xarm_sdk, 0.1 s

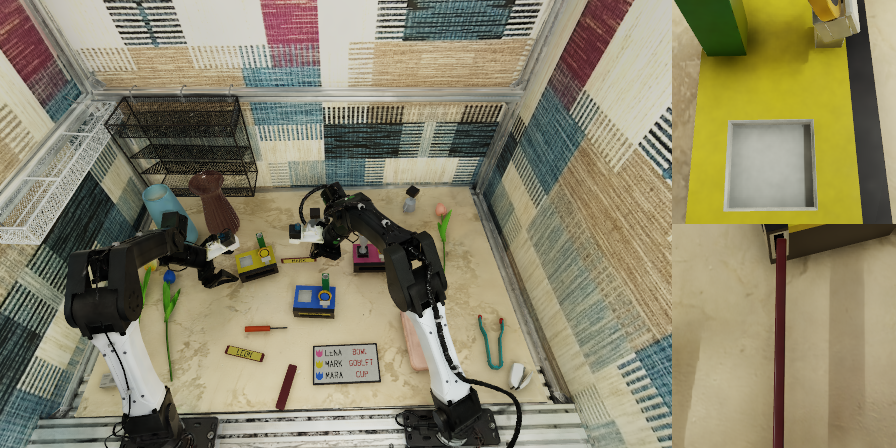R 426 -3 71, -3 55 -84, 100 5 0, 3. L 415 235 49, 22 -65 -73, -96 -29 -2, 92. Camera -116 -60 887, 62 -1 -78, -3 -100 -1
right.set_servo_cartesian([426.4, -3.1, 71.0, -179.9, -33.3, 92.6])
right.set_gripper_position(24)
left.set_servo_cartesian([415.4, 234.6, 48.5, -178.3, -43.3, -74.3])
left.set_gripper_position(844)

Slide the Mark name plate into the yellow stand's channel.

right.set_servo_cartesian([426.5, -3.0, 71.2, -179.8, -33.3, 92.6])
right.set_gripper_position(0)
left.set_servo_cartesian([415.2, 229.9, 39.2, -179.4, -42.4, -73.1])
left.set_gripper_position(850)
